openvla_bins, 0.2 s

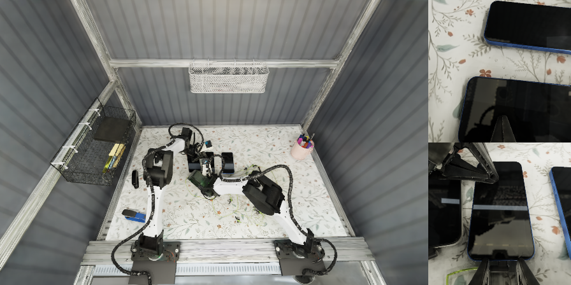R -30 177 988, 2 -22 97, 100 -8 -4, 29. L -52 86 1055, 67 37 64, 16 78 -61, 0. Camera 894, -1 -63 -77

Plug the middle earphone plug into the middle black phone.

129 125 124 126 130 127 81 128 128 128 128 128 128 0
